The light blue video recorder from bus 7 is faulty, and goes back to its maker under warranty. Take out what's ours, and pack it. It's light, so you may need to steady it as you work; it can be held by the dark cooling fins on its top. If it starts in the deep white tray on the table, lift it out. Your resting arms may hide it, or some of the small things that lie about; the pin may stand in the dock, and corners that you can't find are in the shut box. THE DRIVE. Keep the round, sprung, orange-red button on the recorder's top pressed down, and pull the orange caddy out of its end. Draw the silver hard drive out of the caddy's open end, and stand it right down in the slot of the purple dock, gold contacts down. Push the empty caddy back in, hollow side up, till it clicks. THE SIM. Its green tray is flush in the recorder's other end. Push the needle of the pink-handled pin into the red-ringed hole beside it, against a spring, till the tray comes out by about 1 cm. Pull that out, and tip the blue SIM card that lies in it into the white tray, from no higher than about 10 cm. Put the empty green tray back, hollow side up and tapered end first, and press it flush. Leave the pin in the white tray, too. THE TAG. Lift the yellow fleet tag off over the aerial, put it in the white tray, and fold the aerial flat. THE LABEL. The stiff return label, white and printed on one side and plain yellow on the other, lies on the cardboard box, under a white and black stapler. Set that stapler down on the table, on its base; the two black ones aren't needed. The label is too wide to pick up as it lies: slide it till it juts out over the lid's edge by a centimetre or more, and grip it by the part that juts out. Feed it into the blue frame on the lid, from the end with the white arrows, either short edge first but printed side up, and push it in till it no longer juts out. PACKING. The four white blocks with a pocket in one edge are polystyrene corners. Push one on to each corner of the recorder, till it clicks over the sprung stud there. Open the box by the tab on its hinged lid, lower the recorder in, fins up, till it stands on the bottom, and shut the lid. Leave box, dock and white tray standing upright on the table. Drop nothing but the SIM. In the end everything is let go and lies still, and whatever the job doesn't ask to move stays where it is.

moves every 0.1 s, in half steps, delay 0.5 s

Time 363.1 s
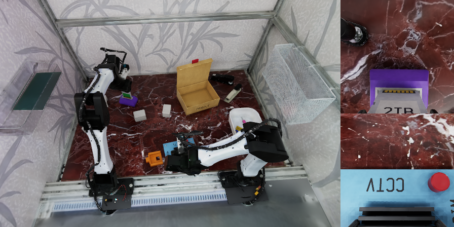C555 R508708336485571569597499522064 L430692424508592538596503473056

L500526498
L500526500
L500526500
L500526500
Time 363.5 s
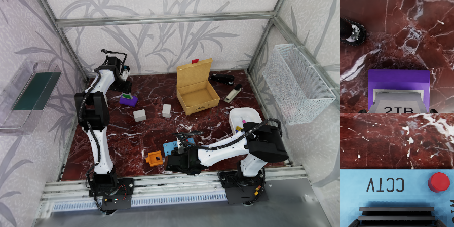C555 R508708336485571569597499522064 L430694424508592538596503473056

L498524498
L498518500
L500516498
L500516498
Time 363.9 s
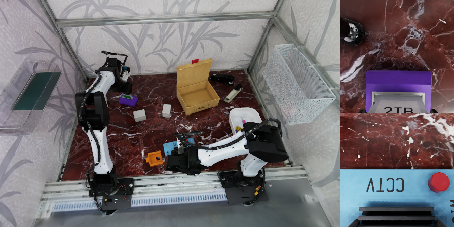C555 R508708336485571569597499522064 L430696424508592539596503473056

L500516498
L500512498
L500506500
hold
